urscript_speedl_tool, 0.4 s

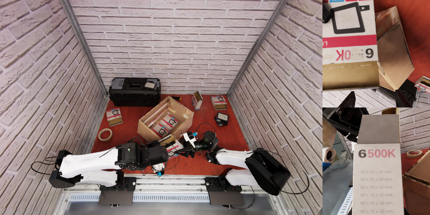R 93 699 272, -99 2 -12, -11 25 96, 37. L -24 642 263, 25 73 64, -84 49 -23, 51. Camera 893, 1 78 63, 100 -2 0

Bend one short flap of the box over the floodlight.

speedl(in_tool([0.000, 0.000, 0.000, 0.00, 0.00, -0.01]), a=5) # right
rq_move(159) # right
speedl(in_tool([0.022, 0.020, 0.027, 0.03, 0.00, -0.04]), a=5) # left
rq_move(119) # left
